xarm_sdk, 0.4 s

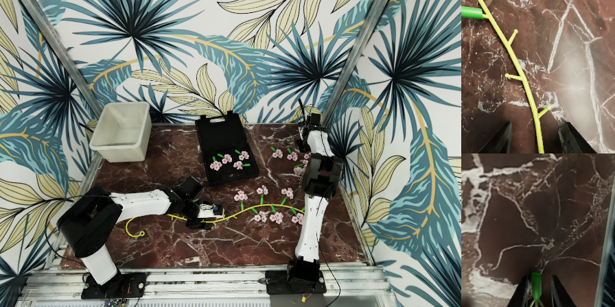R 571 -476 19, 37 -27 -89, 12 -94 33, 25. L 215 -3 14, -7 -54 -84, -99 11 1, 55. Camera -99 -74 880, 60 -2 -80, -2 -100 1
right.set_servo_cartesian([570.6, -475.7, 18.6, 159.6, -18.4, 13.8])
right.set_gripper_position(224)
left.set_servo_cartesian([215.2, -3.4, 14.4, 179.2, -33.1, -95.9])
left.set_gripper_position(495)

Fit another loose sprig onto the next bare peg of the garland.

right.set_servo_cartesian([564.9, -471.7, 22.6, 164.1, -17.4, 9.9])
right.set_gripper_position(226)
left.set_servo_cartesian([215.3, -3.5, 14.4, 179.2, -33.2, -95.9])
left.set_gripper_position(506)
